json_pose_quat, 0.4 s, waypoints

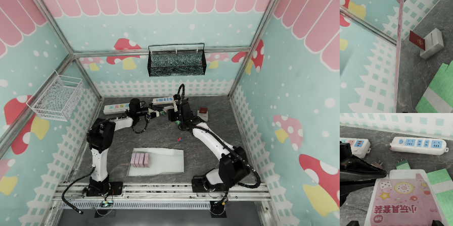R 382 -109 232, 76 38 -53, 34 -92 -18, 62. L 453 -37 169, 23 -97 -10, -56 -4 -83, 2. Camera -152 -93 922, 60 0 -80, -3 -100 -2
{"right": {"position": [0.382, -0.109, 0.232], "rotation": [0.161, -0.869, -0.109, -0.455], "gripper": 0.062}, "left": {"position": [0.453, -0.037, 0.169], "rotation": [0.118, 0.294, -0.682, 0.659], "gripper": 0.002}}

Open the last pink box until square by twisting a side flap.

{"right": {"position": [0.382, -0.110, 0.232], "rotation": [0.162, -0.869, -0.109, -0.456], "gripper": 0.058}, "left": {"position": [0.453, -0.038, 0.167], "rotation": [0.117, 0.297, -0.681, 0.659], "gripper": 0.017}}
